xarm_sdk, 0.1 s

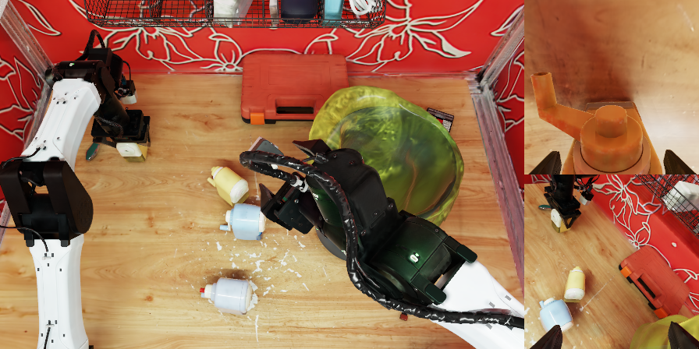R 297 -38 315, 73 48 -48, 67 -61 42, 76. L 507 305 51, 7 -3 -100, 0 -100 3, 70. Camera 12 -24 838, 46 3 -89, 2 -100 -2
right.set_servo_cartesian([296.8, -37.8, 315.1, 139.0, -50.7, 81.8])
right.set_gripper_position(695)
left.set_servo_cartesian([506.8, 305.2, 51.3, 178.5, -4.2, -0.2])
left.set_gripper_position(643)

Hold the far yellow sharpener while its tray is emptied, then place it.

right.set_gripper_position(700)
left.set_servo_cartesian([500.4, 305.5, 81.2, 178.5, -5.2, -0.2])
